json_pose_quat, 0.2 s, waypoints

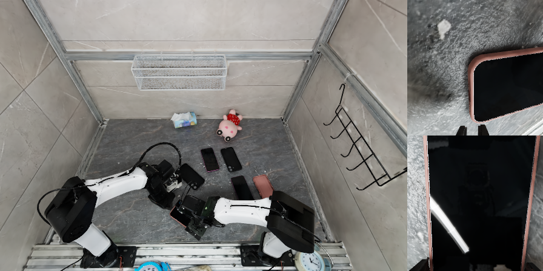R 116 -36 25, 11 21 -97, 84 -54 -2, 72. L 180 91 44, -20 -25 -95, -51 -80 32, 11. Camera -117 -57 888, 64 -1 -77, -1 -100 0
{"right": {"position": [0.116, -0.036, 0.025], "rotation": [0.067, -0.870, -0.477, -0.101], "gripper": 0.072}, "left": {"position": [0.180, 0.091, 0.044], "rotation": [0.153, 0.945, -0.281, -0.062], "gripper": 0.011}}

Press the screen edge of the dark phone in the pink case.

{"right": {"position": [0.108, -0.058, 0.006], "rotation": [0.028, -0.872, -0.484, -0.067]}, "left": {"position": [0.185, 0.088, 0.040], "rotation": [0.121, 0.951, -0.280, -0.050]}}
